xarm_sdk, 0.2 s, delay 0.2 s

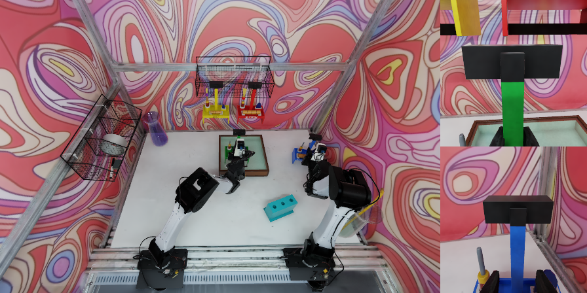R 472 -428 135, 97 -23 0, -23 -97 0, 32. L 489 -32 178, 99 -3 14, -2 -100 -3, 14. Camera -122 58 885, 64 0 -77, -1 -100 -1
right.set_servo_cartesian([471.5, -427.9, 134.8, -23.7, -89.7, -169.6])
right.set_gripper_position(301)
left.set_servo_cartesian([489.3, -32.5, 177.9, -12.3, -81.8, -169.1])
left.set_gripper_position(129)

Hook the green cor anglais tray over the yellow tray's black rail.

right.set_gripper_position(302)
left.set_servo_cartesian([487.2, -30.6, 202.4, 0.0, -80.2, -180.8])
left.set_gripper_position(0)
